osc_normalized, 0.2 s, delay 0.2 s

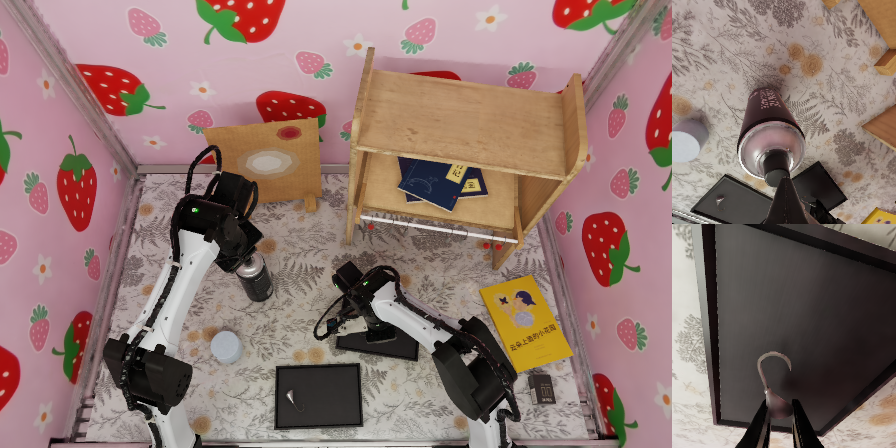R 282 -108 37, 1 -18 -98, 99 10 -1, 18. L 395 190 218, 19 -6 -98, 70 -69 18, 0. Camera 0 0 1085, 47 0 -88, -1 -100 0

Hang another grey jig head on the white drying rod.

[0.004, 0.001, -0.025, -0.001, -0.002, 0.019, 1.00, 0.000, 0.000, 0.000, 0.000, 0.000, 0.000, 1.00]
